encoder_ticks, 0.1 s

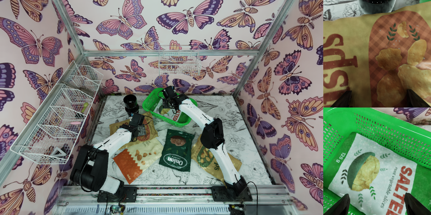R joints 36 143 140 -53 22 29, 532 0 135, 63 2 -77, 0 -100 -2, 76. L joints -20 85 50 -26 -17 -28, 343 234 88, 53 12 -84, 23 -97 0, 66. Camera -118 67 883, 64 0 -77, 0 -100 0
2461,3672,3638,1448,2298,2383,76,1822,3021,2620,1752,1850,1730,66

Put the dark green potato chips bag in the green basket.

2507,3496,3475,1399,2366,2481,70,1803,2953,2637,1656,1828,1707,64
